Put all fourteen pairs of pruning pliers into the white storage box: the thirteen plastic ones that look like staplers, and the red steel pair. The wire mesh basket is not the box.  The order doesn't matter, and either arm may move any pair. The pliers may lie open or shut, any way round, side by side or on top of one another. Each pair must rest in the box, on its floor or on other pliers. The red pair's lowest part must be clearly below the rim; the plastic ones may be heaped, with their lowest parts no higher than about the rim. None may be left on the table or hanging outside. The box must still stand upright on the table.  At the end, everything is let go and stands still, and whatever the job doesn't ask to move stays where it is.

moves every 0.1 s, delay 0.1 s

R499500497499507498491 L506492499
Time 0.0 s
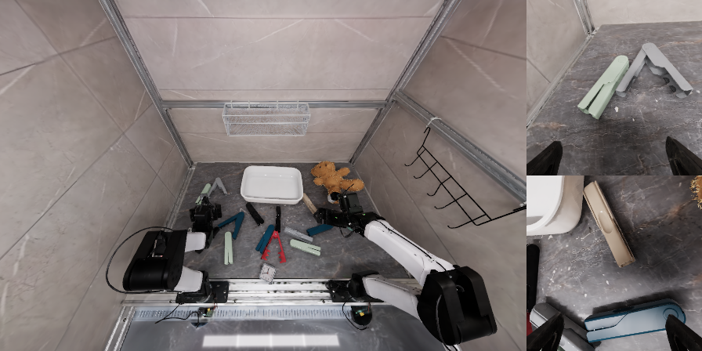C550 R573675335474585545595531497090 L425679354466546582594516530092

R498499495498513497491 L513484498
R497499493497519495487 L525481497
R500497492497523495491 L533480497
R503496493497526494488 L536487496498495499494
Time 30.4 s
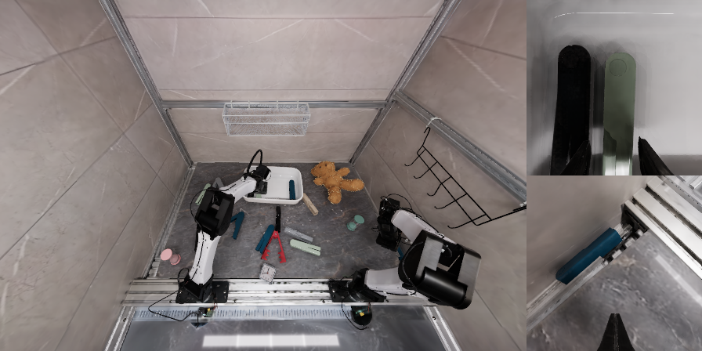C550 R639676300550584478438517423000 L494683384500589545600502496041

R472459495500484501500 L493446490504501500500
R471460496500483501500 L490449489503502500505
R470461497500483502500 L486452489503502500505
R467463501499482502500 L482455488502503500505
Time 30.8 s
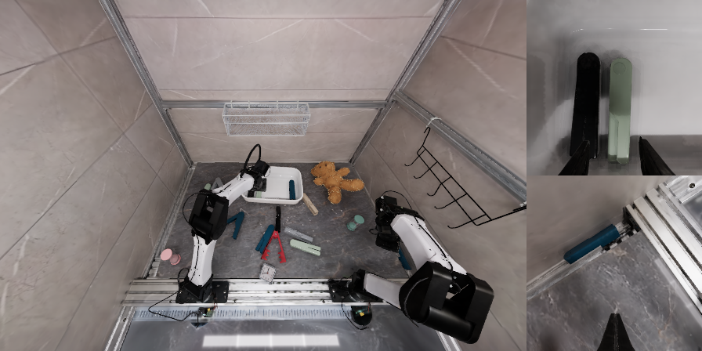C550 R629664299553584488455516412000 L492672382501588547600501495045

R466466504499482502500 L478459488502503500500
R464471510499482501500 L473467486
R463474513500484501500 L472473485500503500500
R464478518501485501500 L472477485500504500500
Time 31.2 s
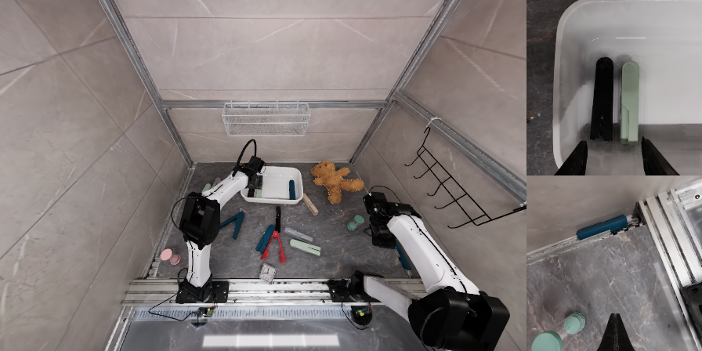C550 R619657302554584496474512404000 L486666380501588547600502495047

R465481521501486501500 L473478486500505499500
R466485524501485501500 L473479488501505499506
R465487527502485502500 L474479489502505499506
R466489530502484502500 L475482490502505499505
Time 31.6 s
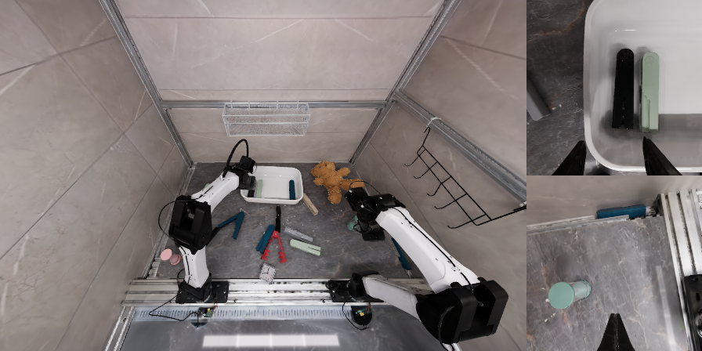C550 R607653310554584506496510401000 L475665376500589545600502494052

R466490532502483502500 L476483491503505498500
R466492534502482502500 L476484494504506498500
R466493536502481502500 L476484495504506498500
R465494538503480503500 L477483496505506498500
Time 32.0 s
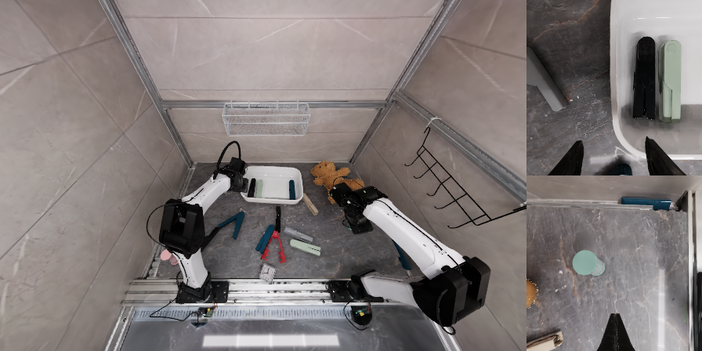C550 R597653319553584513514506401000 L465667374500590544600503493054

R464494540503479503500 L477483496505506498500
R463493541504479503500 L478484496505506498506
R462493542503478503500 L478484497505506498506
R462493542503478503500 L478485497505506498500
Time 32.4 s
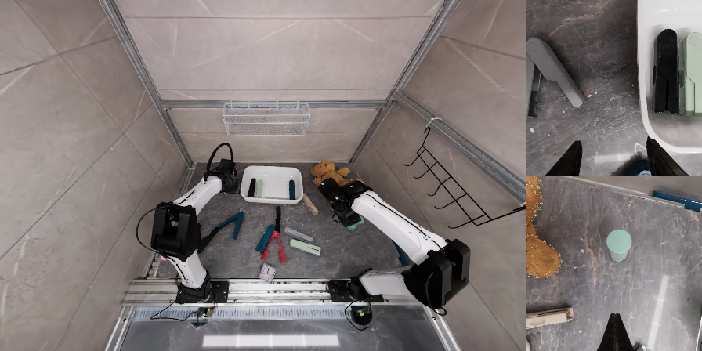C550 R589653327549584521532505405000 L458667373501590544600503492059

R462493542503477503500 L478485496505506498500
R461493542503477503500 L478485496505506498500
R460493543503477503500 L478485496506506498500
R459492543503477503500 L478486496506506498500
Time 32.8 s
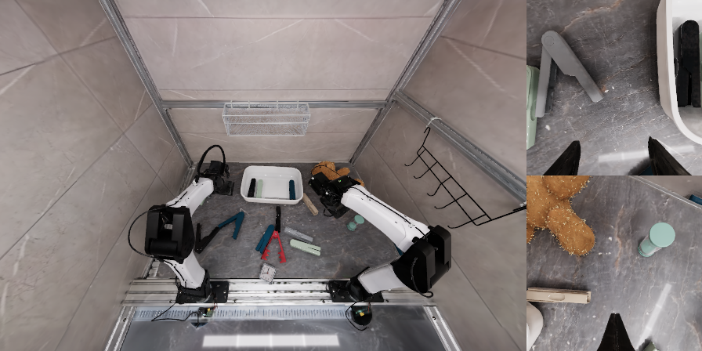C550 R579654339544585529553502415000 L448669371502590543599502490059

R458492543503477503500 L478486496506507498500
R458491543504476504500 L479486497506507498500
R458491543504476504500 L480486497506507498500
R457491543504477504500 L480487497505507498500
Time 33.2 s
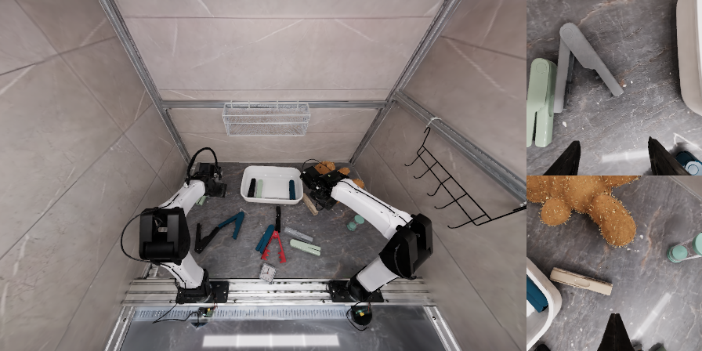C550 R570654349537586536570500428000 L439671370504590543599501489059

R456491543504477503500 L480487497505507499500
R455492543504477503500 L480488497506506499500
R455493542504477503500 L480491496505506499500
R456493542504477503500 L480491496505507499500
